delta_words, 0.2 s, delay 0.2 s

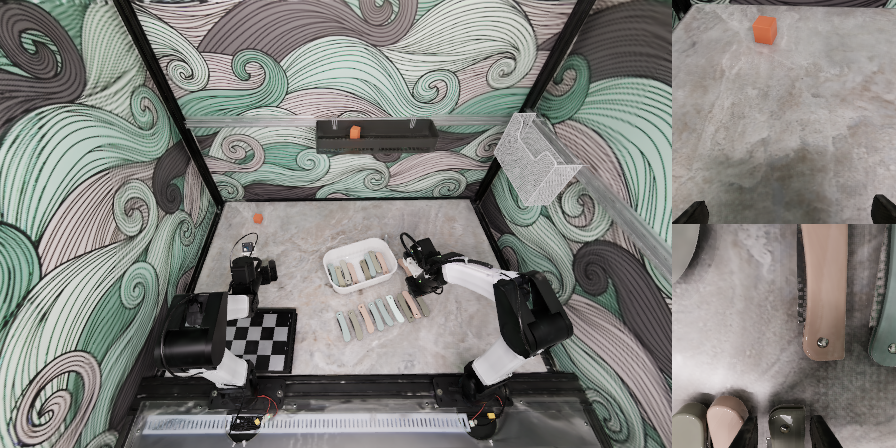R 262 854 425, -6 98 20, 95 -1 32, 31. L -278 813 502, -10 52 85, 99 -1 12, 93. Camera 876, -1 76 64, 100 1 0

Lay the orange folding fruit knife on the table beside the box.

R left 2 up 22 tipnear 1 close 2
